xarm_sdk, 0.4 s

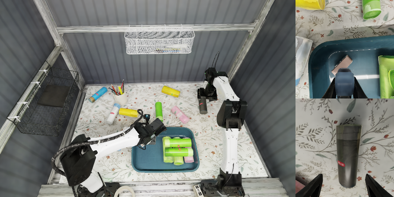R 513 -330 83, 14 -1 -99, -16 -99 -1, 73. L 242 66 107, 44 0 -90, -8 -100 -4, 23. Camera -123 50 893, 63 0 -78, -2 -100 -2
right.set_servo_cartesian([512.9, -330.2, 83.5, -179.5, -7.9, -9.3])
right.set_gripper_position(642)
left.set_servo_cartesian([242.2, 66.4, 107.0, -177.5, -25.8, -5.5])
left.set_gripper_position(204)

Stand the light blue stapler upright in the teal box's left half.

right.set_servo_cartesian([514.0, -333.7, 83.5, -179.7, -8.1, -10.3])
right.set_gripper_position(645)
left.set_servo_cartesian([226.0, 26.5, 71.0, -180.4, -27.0, -18.4])
left.set_gripper_position(85)
